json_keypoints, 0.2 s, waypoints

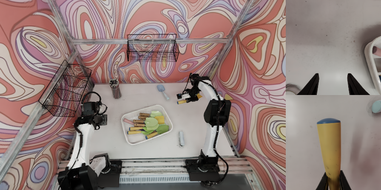R 438 -292 115, 6 10 -99, 99 14 8, 19. L 257 340 163, 48 2 -88, 4 -100 0, 50. Camera -122 64 892, 63 0 -78, -1 -100 -1
{"right": {"points": [430.3, -304.1, 233.7, 418.6, -294.3, 113.1, 457.4, -288.9, 116.1]}, "left": {"points": [199.3, 338.2, 267.9, 258.5, 305.1, 162.9, 255.9, 374.8, 162.7]}}

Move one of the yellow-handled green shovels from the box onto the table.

{"right": {"points": [458.1, -366.3, 215.8, 455.7, -355.1, 96.0, 475.4, -351.7, 97.6]}, "left": {"points": [199.5, 338.2, 268.0, 258.8, 305.1, 163.1, 256.2, 374.9, 162.9]}}
